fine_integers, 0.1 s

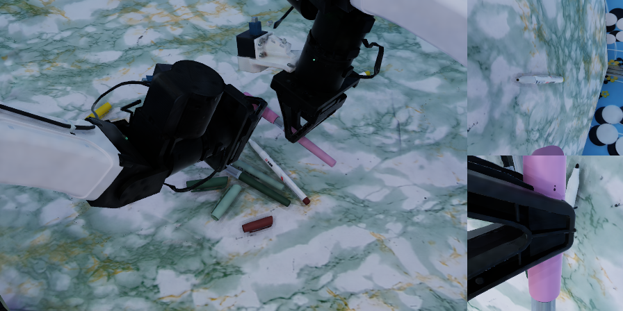R 284 -35 97, -26 19 -95, 75 -57 -33, 10. L 315 19 92, 70 -53 -48, 38 -30 87, 17. Camera -109 9 707, 49 5 -87, 10 -100 0
28401,-3470,9677,-25424,-12593,2164,1001,31469,1946,9216,19106,9339,5612,1674

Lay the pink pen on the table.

28602,-3624,9693,-25589,-12736,2078,0,30733,611,9130,19099,9416,5561,0
